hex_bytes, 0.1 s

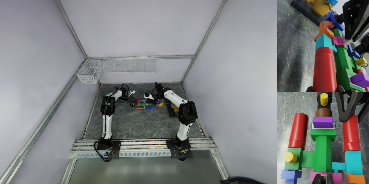R 80 741 455, -75 66 -6, -5 3 100, 8. L -33 778 494, 95 24 -20, 1 -67 -74, 25. Camera 889, -1 78 62, 100 1 0

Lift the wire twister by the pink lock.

800800800800800800FFF7EB80B80780B7EC7E2FFF
